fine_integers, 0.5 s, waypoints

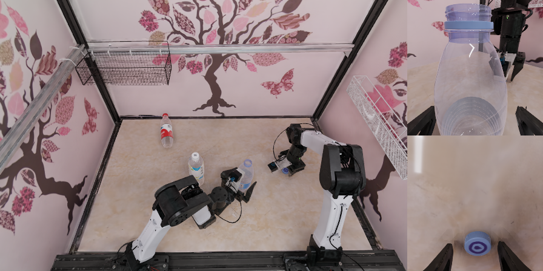R 382 -312 21, -2 0 -100, 95 33 -2, 55. L 303 -92 95, 72 -70 -1, -70 -72 0, 92. Camera -137 74 874, 65 0 -76, -1 -100 -1
38230,-31242,2097,-18151,-25445,247,5531,30254,-9198,9477,17853,-7214,17583,9227

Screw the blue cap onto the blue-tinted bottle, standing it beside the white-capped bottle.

38427,-31245,1651,-18183,-25496,185,5570,30727,-9261,8578,18113,-7490,17321,9320
